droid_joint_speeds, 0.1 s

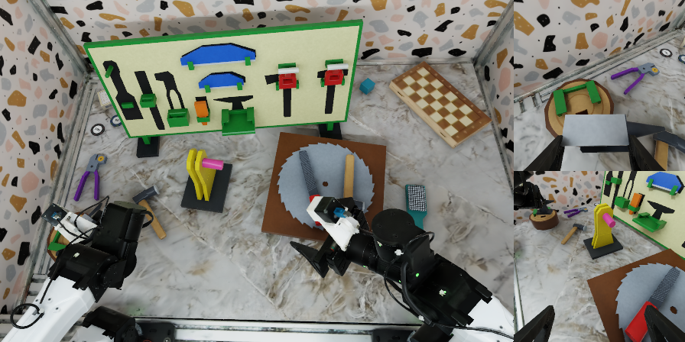R joints 42 46 30 -10 -14 -6, 196 -72 202, 48 76 -43, 84 -54 -1, 87. L joints -17 50 29 -46 -54 -64, 201 385 135, 46 70 -55, 85 -53 3, 58. Camera -13 -21 860, 44 7 -90, 3 -100 -6

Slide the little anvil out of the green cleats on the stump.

[0.13, 0.05, -0.12, 0.20, -0.04, -0.03, 0.06, -0.03, -0.49, -0.32, 0.66, 0.77, 1.17, 0.81]
